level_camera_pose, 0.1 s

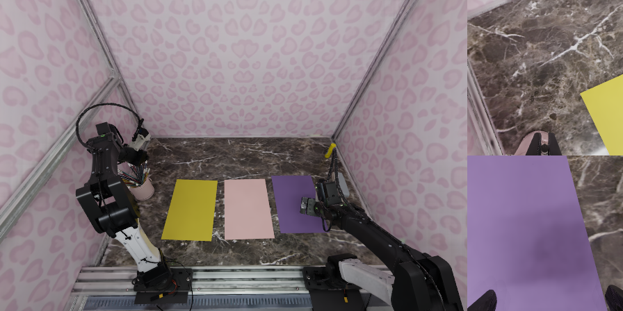R 357 782 374, 10 86 50, 98 0 -18, 88. L -377 659 543, 25 82 52, 90 0 -43, 6. Camera 847, 1 76 65, 100 -1 0
R589696343510586550598500482088 L406665386525582552590500457006

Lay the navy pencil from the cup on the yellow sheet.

L406663385525582552590499457000
